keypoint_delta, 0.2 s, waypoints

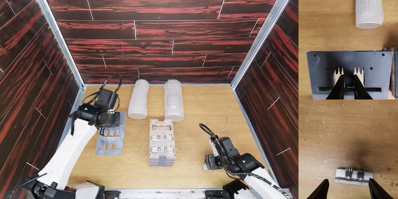R 311 810 268, -7 92 38, 99 2 13, 62. L -177 646 395, 0 89 45, 100 0 -1, 12. Camera 890, 0 78 63, 100 1 0

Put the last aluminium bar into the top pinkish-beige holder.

R504524501517509493519504476 L501500501488501499512501499
